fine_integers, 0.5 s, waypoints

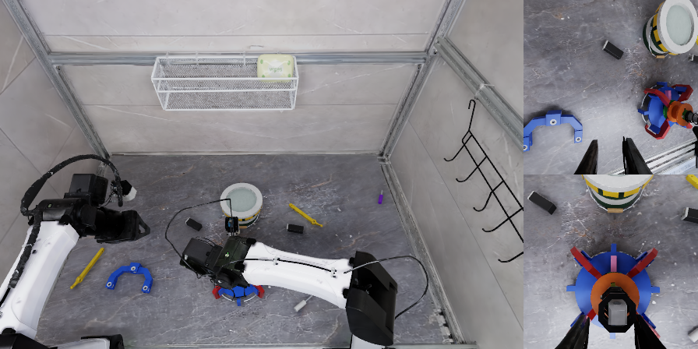R 212 10 145, 51 0 -86, 2 -100 1, 41. L 278 256 199, 35 -34 -87, -6 -94 34, 21. Camera -120 -51 885, 65 -1 -76, -2 -100 0
21188,1033,14547,30242,301,8239,4110,27790,25586,19902,27393,80,5089,2100

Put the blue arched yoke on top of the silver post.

21132,-3610,19214,30951,33,8693,4158,24916,26484,14135,29349,-617,1762,2454
